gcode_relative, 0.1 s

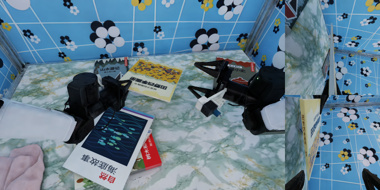R 402 -180 164, 60 80 2, 2 -4 100, 93. L 437 33 127, 76 -61 -23, 20 -13 97, 6. Camera 21 3 542, 65 -2 -76, -7 -100 -3

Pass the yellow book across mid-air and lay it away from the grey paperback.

T1 G91 G1 X0.0 Y0.0 Z0.0 A0.0 B-0.1 C-0.1 S93.2
T2 G91 G1 X-0.1 Y0.2 Z-1.0 A0.1 B0.3 C0.0 S0.0
